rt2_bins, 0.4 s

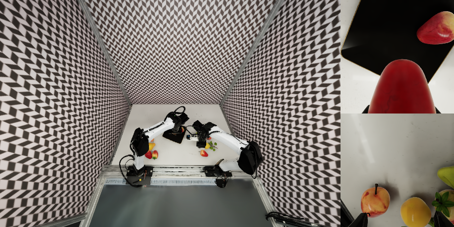R 187 -176 106, -2 -2 -100, 98 -21 -2, 61. L 272 27 152, 22 0 -98, 8 -100 2, 53. Camera -118 59 882, 63 1 -78, 0 -100 -1

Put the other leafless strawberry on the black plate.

0 113 117 129 128 128 113 88 129 125 128 130 127 129 116
